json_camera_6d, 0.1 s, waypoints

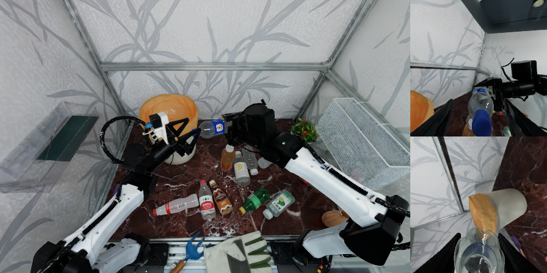R 75 -48 617, -51 -34 79, 7 90 44, 59. L -46 -34 535, 74 -65 14, 53 46 -71, 80. Camera 795, 0 -64 -77
{"right": {"position": [0.075, -0.048, 0.617], "rotation": [0.858, -0.276, 0.433, 0.068, 0.897, 0.436], "gripper": 0.059}, "left": {"position": [-0.046, -0.034, 0.535], "rotation": [-0.404, -0.602, -0.689, 0.533, 0.457, -0.712], "gripper": 0.080}}

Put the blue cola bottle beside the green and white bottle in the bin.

{"right": {"position": [0.071, -0.065, 0.600], "rotation": [0.849, -0.264, 0.458, 0.006, 0.871, 0.491], "gripper": 0.018}, "left": {"position": [-0.042, -0.032, 0.536], "rotation": [-0.422, -0.568, -0.707, 0.527, 0.481, -0.701], "gripper": 0.080}}
